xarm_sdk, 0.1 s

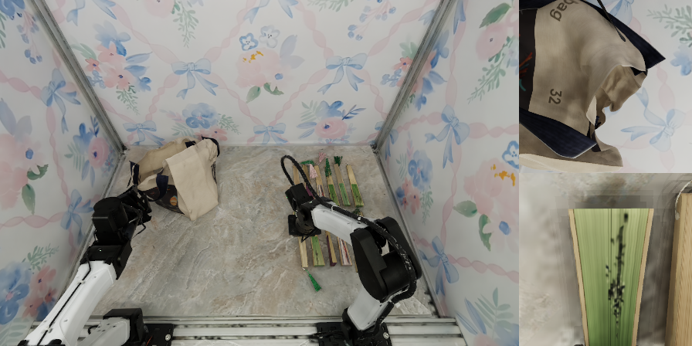R 318 -188 29, 27 -1 -96, 0 -100 1, 25. L 350 323 215, 95 9 -29, 23 41 88, 41. Camera -120 -40 889, 63 0 -78, -1 -100 0
right.set_servo_cartesian([317.6, -187.7, 29.0, 179.4, -15.6, 0.1])
right.set_gripper_position(231)
left.set_servo_cartesian([350.1, 322.8, 214.6, 108.2, 22.0, 102.6])
left.set_gripper_position(377)

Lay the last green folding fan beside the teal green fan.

right.set_servo_cartesian([325.7, -189.9, 32.5, 179.8, -18.6, 0.0])
right.set_gripper_position(0)
left.set_servo_cartesian([346.4, 323.6, 205.1, 110.6, 21.0, 104.1])
left.set_gripper_position(386)
